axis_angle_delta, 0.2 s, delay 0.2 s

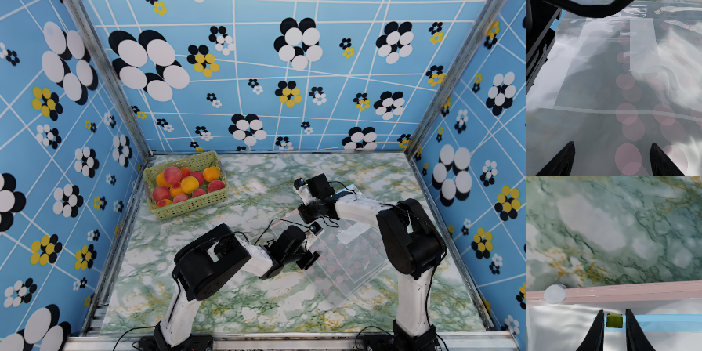R 431 -84 21, 43 27 -86, 53 -85 0, 19. L 300 -96 17, 47 -67 -58, -82 -58 0, 68. Camera -108 61 884, 64 0 -77, -1 -100 -1

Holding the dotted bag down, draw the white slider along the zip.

right position: -0.4 0.6 0.7; rotation: 0.03 -0.59 0.81 1.0; gripper: 3.9
left position: -0.5 0.5 -1.1; rotation: 0.82 0.58 0.00 2.6; gripper: 6.8
